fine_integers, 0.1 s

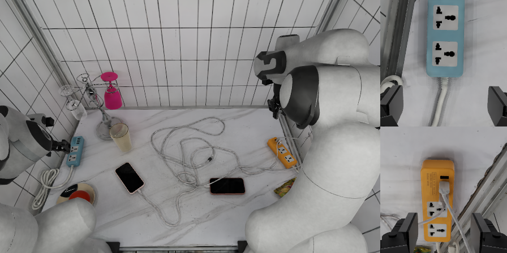R 537 -452 180, -32 -13 -94, 40 -92 -1, 42. L 367 493 148, 25 4 -97, 15 -99 0, 65. Camera -111 -49 892, 63 0 -78, -1 -100 -1
53655,-45237,18022,29727,6277,-5257,4159,36670,49324,14839,-30850,-2356,-3983,6534

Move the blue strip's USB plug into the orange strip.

done
